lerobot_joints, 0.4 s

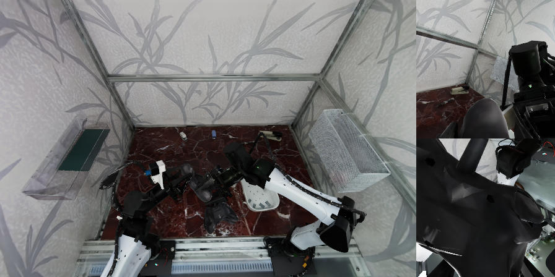R joints 48 88 79 -33 -63 96, 132 76 318, -45 85 -29, -52 -51 -68, 58. L joints -15 30 26 18 36 -29, 209 138 346, 59 -79 18, -79 -51 34, 54. Camera -82 64 912, 62 -2 -79, -2 -100 0
{"right_j1.pos": 48.3, "right_j2.pos": 87.6, "right_j3.pos": 79.4, "right_j4.pos": -33.2, "right_j5.pos": -63.5, "right_j6.pos": 96.4, "right_grip.pos": 62, "left_j1.pos": -15.2, "left_j2.pos": 30.4, "left_j3.pos": 25.6, "left_j4.pos": 18.0, "left_j5.pos": 36.1, "left_j6.pos": -28.8, "left_grip.pos": 58}

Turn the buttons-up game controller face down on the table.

{"right_j1.pos": 48.3, "right_j2.pos": 87.6, "right_j3.pos": 79.4, "right_j4.pos": -33.2, "right_j5.pos": -63.4, "right_j6.pos": 96.5, "right_grip.pos": 17, "left_j1.pos": -15.2, "left_j2.pos": 30.4, "left_j3.pos": 25.6, "left_j4.pos": 18.0, "left_j5.pos": 36.1, "left_j6.pos": -28.8, "left_grip.pos": 86}
